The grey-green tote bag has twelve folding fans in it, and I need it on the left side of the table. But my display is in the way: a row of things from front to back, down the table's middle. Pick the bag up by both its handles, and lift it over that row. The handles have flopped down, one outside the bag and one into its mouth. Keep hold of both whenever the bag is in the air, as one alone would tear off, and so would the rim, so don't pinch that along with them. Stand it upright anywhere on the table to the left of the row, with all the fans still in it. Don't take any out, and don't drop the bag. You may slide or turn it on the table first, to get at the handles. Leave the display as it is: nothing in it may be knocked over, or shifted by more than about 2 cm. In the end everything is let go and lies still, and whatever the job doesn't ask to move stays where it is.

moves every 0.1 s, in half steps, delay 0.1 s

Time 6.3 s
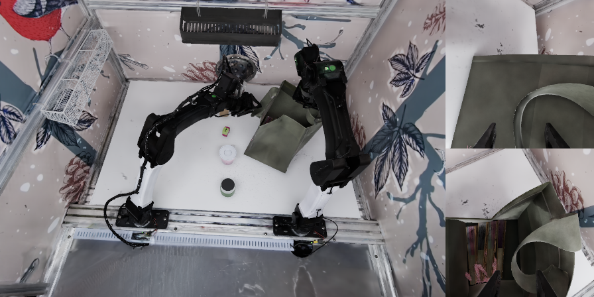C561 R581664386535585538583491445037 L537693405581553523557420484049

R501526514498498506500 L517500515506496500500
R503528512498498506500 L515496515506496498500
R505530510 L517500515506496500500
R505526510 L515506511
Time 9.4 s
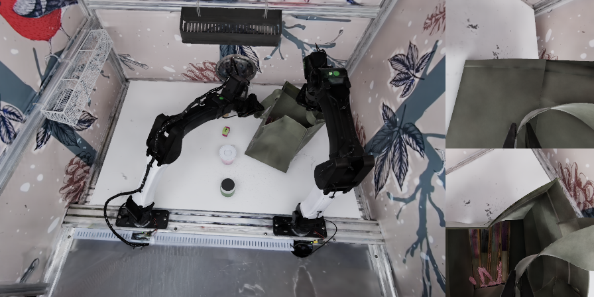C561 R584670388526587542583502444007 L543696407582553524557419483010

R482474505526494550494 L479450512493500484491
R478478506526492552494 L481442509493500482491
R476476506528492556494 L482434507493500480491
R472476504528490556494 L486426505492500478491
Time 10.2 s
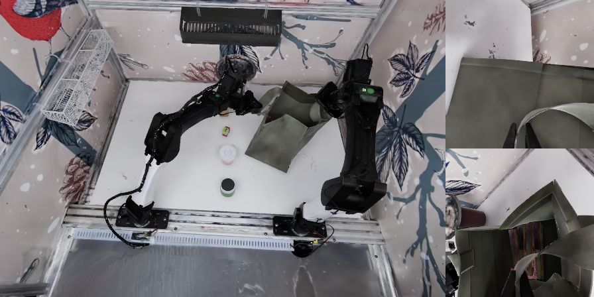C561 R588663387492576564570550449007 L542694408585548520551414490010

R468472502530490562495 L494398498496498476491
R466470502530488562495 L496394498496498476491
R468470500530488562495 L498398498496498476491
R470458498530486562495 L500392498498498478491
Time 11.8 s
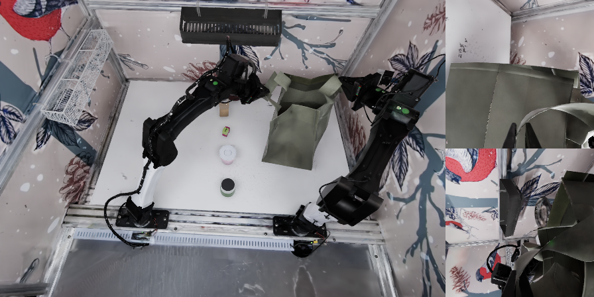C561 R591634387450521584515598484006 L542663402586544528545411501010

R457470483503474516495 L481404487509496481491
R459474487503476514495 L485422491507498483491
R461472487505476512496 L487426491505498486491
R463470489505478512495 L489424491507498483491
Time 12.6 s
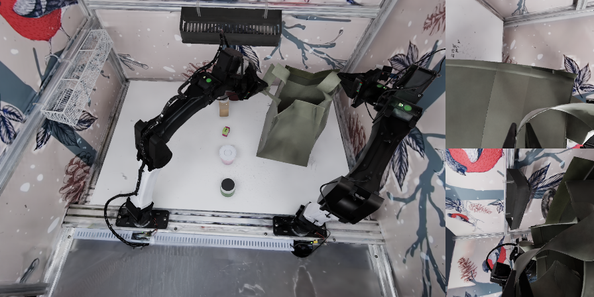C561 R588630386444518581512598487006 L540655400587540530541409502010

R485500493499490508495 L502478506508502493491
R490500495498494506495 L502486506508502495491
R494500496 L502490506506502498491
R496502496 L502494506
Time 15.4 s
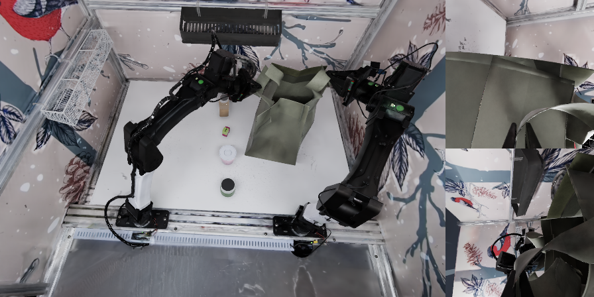C561 R576625383435514575511599491006 L532654397586541531542409504010

R438488498495498508495 L411456486509488491491
R428492501493496509495 L403476485506488496491
R426494499495496508495 L398478481506488496491
R426488497497498508495 L398476481506488496491
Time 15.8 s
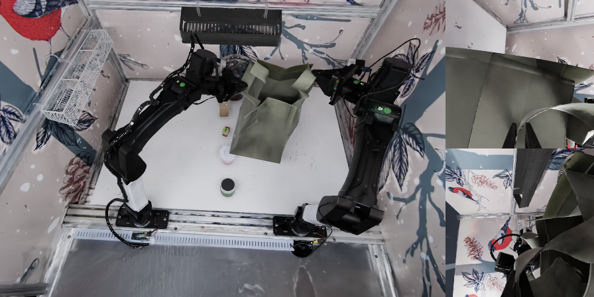C561 R564624382431514571510599491006 L519649394585538536540408504010

R424488497498498506495 L400480479506488496491
R446486498 L427486485504490498491
R444488500500498504495 L427496487504490498491
R438494502498496504495 L421502487502490500491
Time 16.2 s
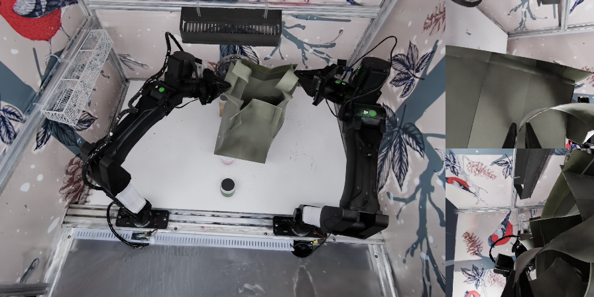C561 R552623381429513569509599490006 L506645391584536541538407504010

R422496503498492504495 L403510483500488502491
R438496502498494506495 L421502485502490500491
R436498502498494506495 L419502484502488500491
R432500507498496504495 L415512484500486502491
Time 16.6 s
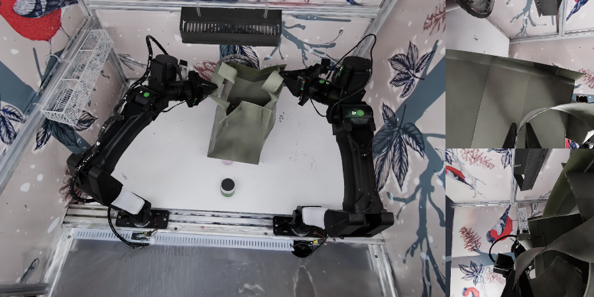C561 R539624380426514565509599489006 L493644388583534545537407504010

R420494508502494504495 L403520485496486502491
R437492510 L417518488496486502491
R435498517502496504495 L417520490494486502491
R427504523500496504495 L413530492492484503491
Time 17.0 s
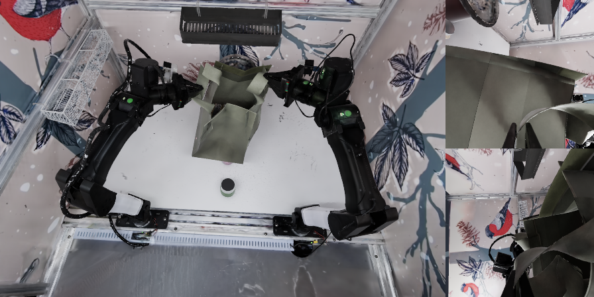C561 R528624378423513563510599491006 L481643386582532548535406502010

R412508526500492502495 L399536491490482505491
R427506523498494502495 L417536492490484505491
R427502521500494504495 L417530490490484503491
R421490518502492506495 L415530488490484503491
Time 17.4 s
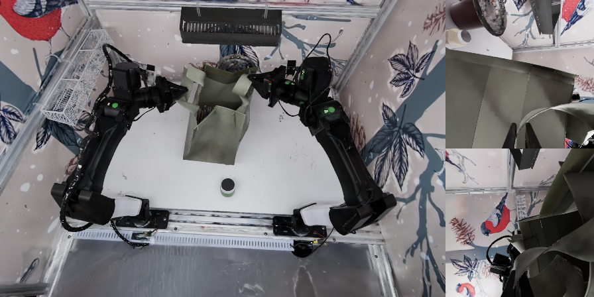C561 R518627380421516559511599489006 L470644385579532551535407504010

R407482517506490506495 L401532485490482503491
R423480515506492506495 L419532488490482503491
R421480516506490506495 L421534483488480503491
R419478514506486506495 L418536480486480501491
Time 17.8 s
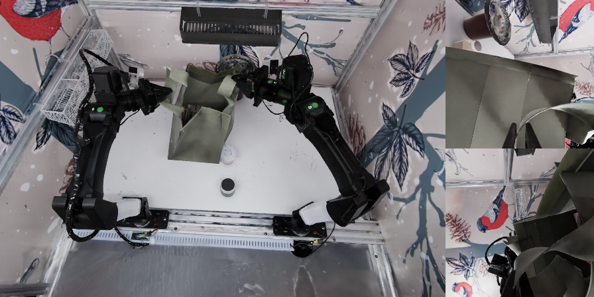C561 R506629381419517556512599488006 L457644383577531556535406504010

R403474515507482508495 L406536474486476501491
R419482512506486506495 L424536477484480499491
R417496514504482504495 L430546473482478499491
R411504514502476502495 L428554469482474497491
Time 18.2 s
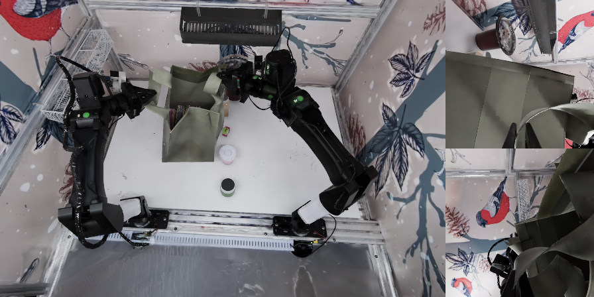C561 R495628383415516550512599490006 L445643381571530564536407505010

R397506519504470504495 L415560464482468495491
R415508512504474502495 L437554466479474493491
R427526513506476502495 L452570475477478492491
R433536515508476501495 L459586487477482490491
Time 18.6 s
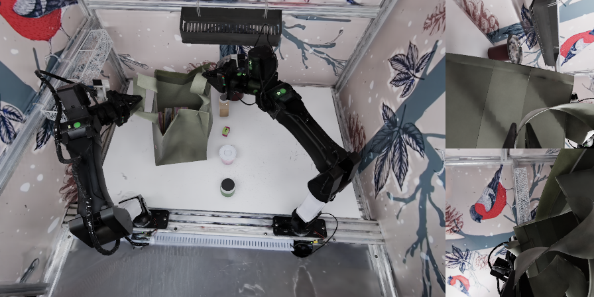C561 R484631386411517542514598489006 L434646377562531573537407507010

R427544521510472503495 L451602489479478489491
R435538521512478503495 L461582493483482489491
R443546520512480503495 L468580496485484491491
R451544515514482505495 L474578500489486491491
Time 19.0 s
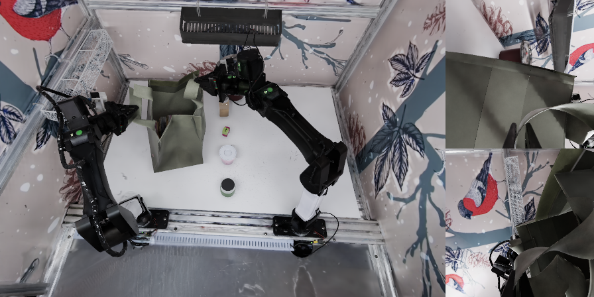C561 R477640389408519534516598487006 L428657376557533575535407515010

R451550515516482505495 L476584500491486493491
R453558517512484503495 L478574500491486491491
R459560515510486501495 L484564497489488491491
R467550508510488503495 L490554495491490491491
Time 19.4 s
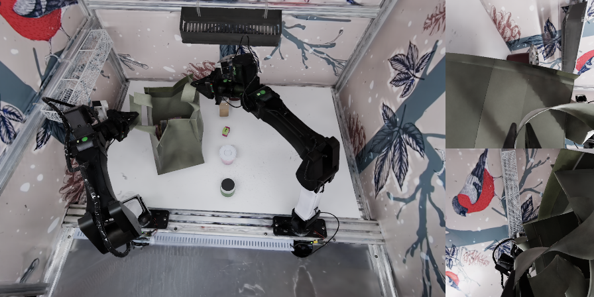C561 R473648392406518530516598489006 L424668378554534577535408516010

R470540504512490503495 L493550492491492491491
R472534502512490503495 L493546490489492491491
R474530502512490503495 L495542490489492489491
R474530504510490503495 L495540490487492489491
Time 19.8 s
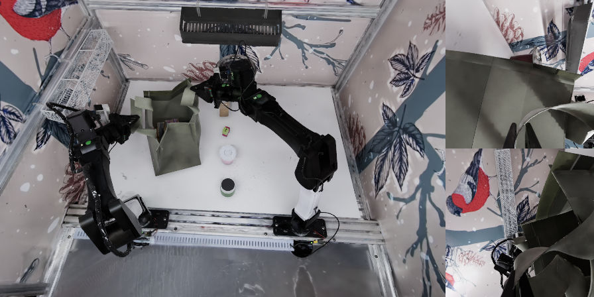C561 R472651392406517529515598490006 L424672378553533578535408515010

R474534504508492501495 L495542490487492489491
R476542508506494500495 L495540490489492491491
R476546508506494500495 L495542490489492491491
R476544508504494498495 L497536488489492491491
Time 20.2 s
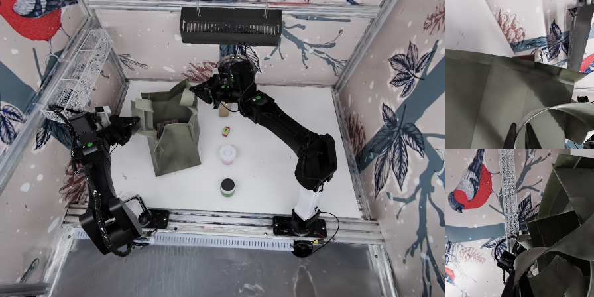C561 R472652391405515528513599493006 L423675378553533578534407515010

R478540508504496498495 L497530488487492491491
R478538508504496498495 L499526488487494491491
R479538510504496498495 L499524488487494491491
R479538510 L499524486487494491491
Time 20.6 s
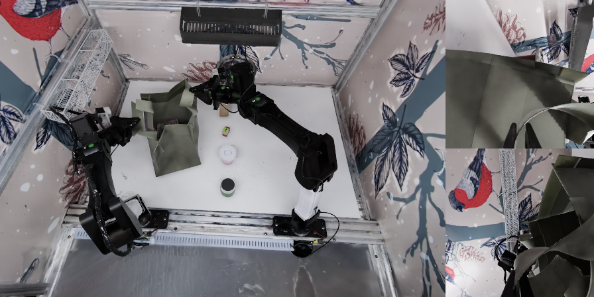C561 R472652391405514528513599494006 L423676378553532579534407515010

R481538509 L499524486487494491491
R482536507 L499524488487494491491
R490528507 L501522490489496491491
R496514506 L503516492489496493491
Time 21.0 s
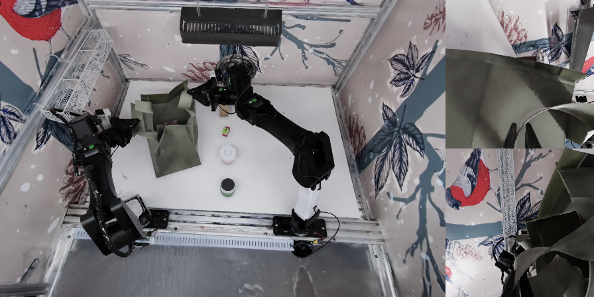C561 R469656392404514525513599495006 L423677378552533579533407517010

R500506506 L502514494491498493491
R502502506 L502508496494498494491
R502502506 L502508496494498496491
R502502506 L502508496494498496491
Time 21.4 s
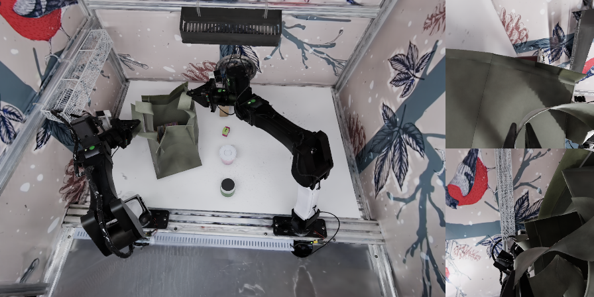C561 R469657392404514525514599495006 L423678377552533579532407518010

R502502506 L502508496494498496491
R502500506 L500508498494498496491
R502500504 L500506498
R502498506 L500506498
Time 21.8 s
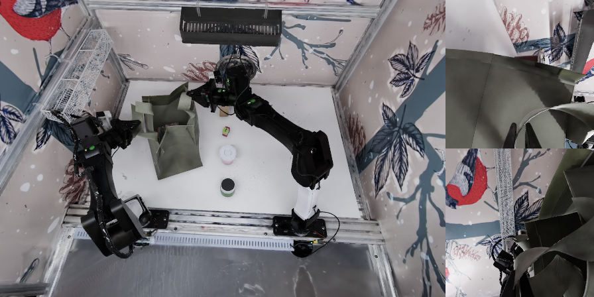C561 R469657392404515525514599495006 L423678377552534579531407520010

R502498506 L498504500
R502496504
R502496506
R502496504
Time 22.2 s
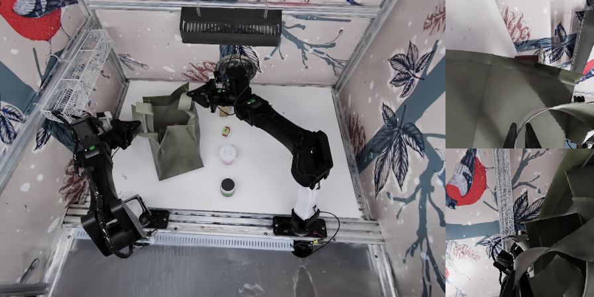C561 R469658391404515524514599495006 L423678377552534578530407521010

R502496504
R502504504 L496514498
R502512504 L496528494
R502518504 L493544490
R502522504 L493552488
R502514504502502500540 L493558486500502502539
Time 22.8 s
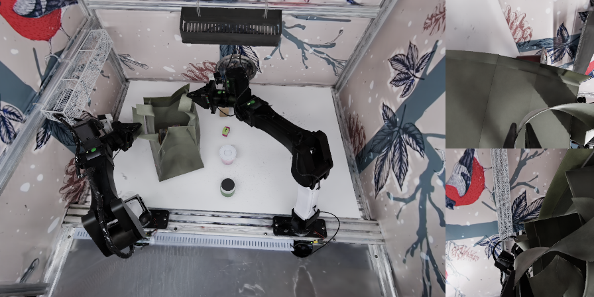C561 R469660391404516524514599494006 L423682376551534579530407521010

R502506504502502500540 L495560484500502502539
R511494507504504502528 L501550482502504502528
R526482522508510503500 L520536477506514500500
R548474527510514505500 L522520470510516499500
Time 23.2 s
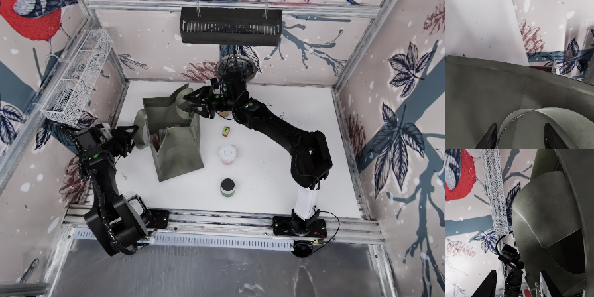C561 R467664387403519518517598490045 L417691375542538582527408529047

R564460526512516505500 L517510463510516501500
R578440521517516507500 L515504455510516501500
R584420520521516509500 L521502450510520499500
R575416517523514510500 L531506450508524497500
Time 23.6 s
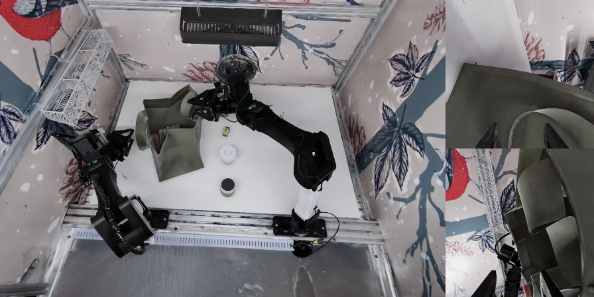C561 R472666386404521517519597486045 L411692373534538586527408530047

R563424518521514509500 L539506451506530494500
R554434520521514507500 L545504455506532494500
R550440525521514507500 L545498461508532493500
R548440527521516507500 L546486469512532493500
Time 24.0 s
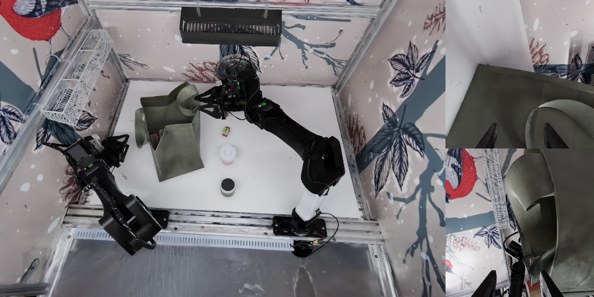C561 R477661384403520516518597486045 L408695367531540586526409533047

R546436527523516506500 L544480473514530495500
R544434525524516506500 L544478477516530495500
R544432525524516506500 L544476477516530495500
R544428527527516508500 L543474479516530493500
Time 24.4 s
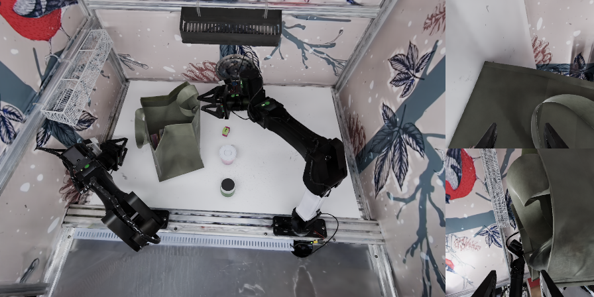C561 R480660383403521516518597484045 L407695364531542586527410534047

R540430529527516508500 L545474483516528493500
R536432532529516508500 L549476487518528493500
R532434532529516508500 L551476490518528493500
R530434532529516508500 L550474493520528493500
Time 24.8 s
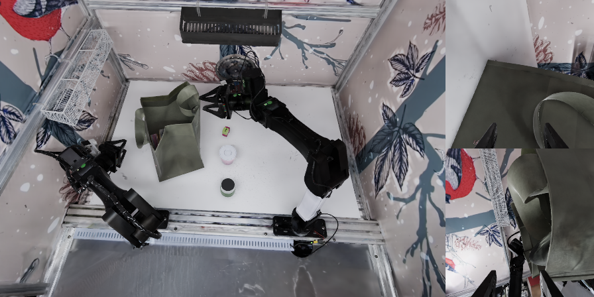C561 R481659383404521515519597483045 L406695363531543585527410535047

R530434532529516510500 L550474493520528493500
R530432534529516510500 L548474493520526493500
R526436530529516508500 L544474495518524493500
R516446521523512508500 L536476497516520495500
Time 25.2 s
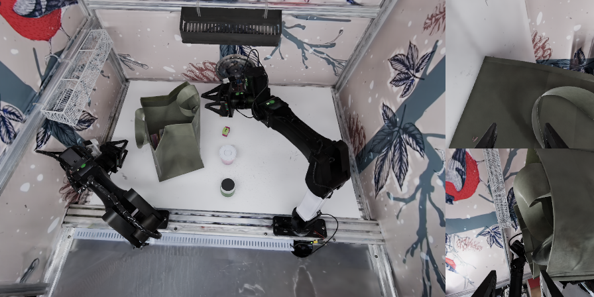C561 R484655385404519520517598488045 L408695362535541584527409533047

R505466512514508505500 L530478498514518495500
R501490508506504502500 L520480501512514497500
R498504506 L514484501510510497500
R498510504 L508490501506506498500
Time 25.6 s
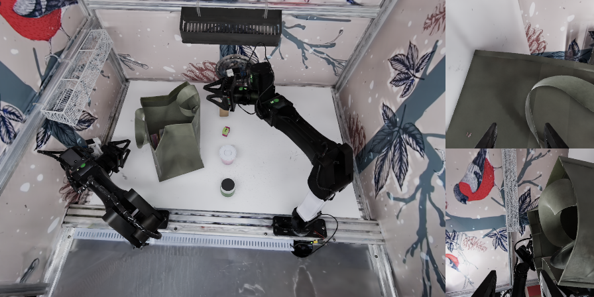C561 R485650386404514524514599495045 L411693362540537584528408527047

R498510502 L504498502
R498510502
R498510502
R498510500
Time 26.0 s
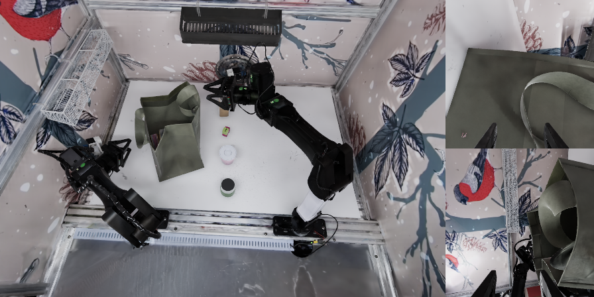C561 R485650387404514525514599496045 L412692362543534584528407524047

R498510502
R498510502
R498508502
R498508502
R498508502
R498508502
R498508502
R500504500
hold
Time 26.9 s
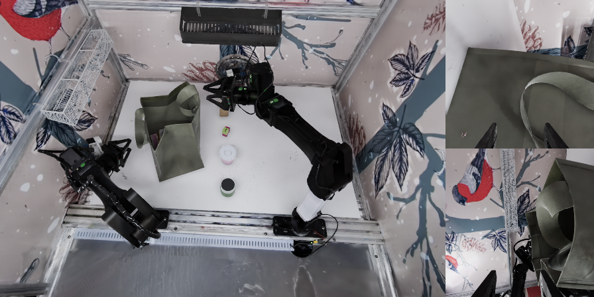C561 R485651387404515525514599495045 L412692362543534584527407524047

hold
hold
hold
hold
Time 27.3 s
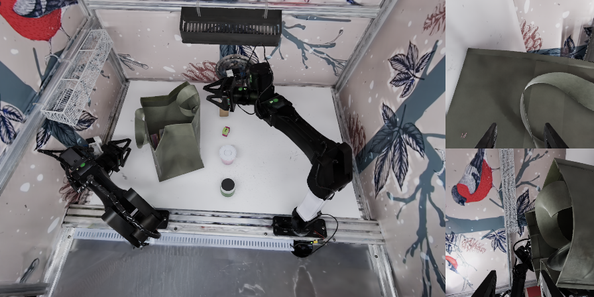C561 R485651387404515525514599494045 L412692362543534584527407524047

hold
hold
hold
hold
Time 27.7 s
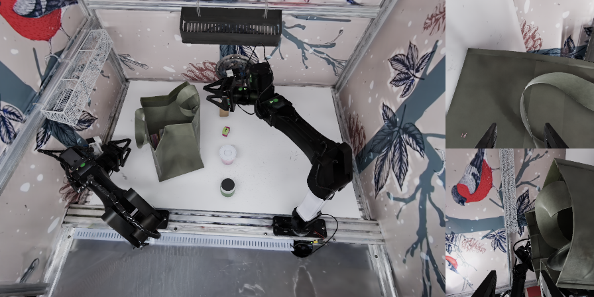C561 R485651387404515525514599494045 L412692362543534584527407524047

done
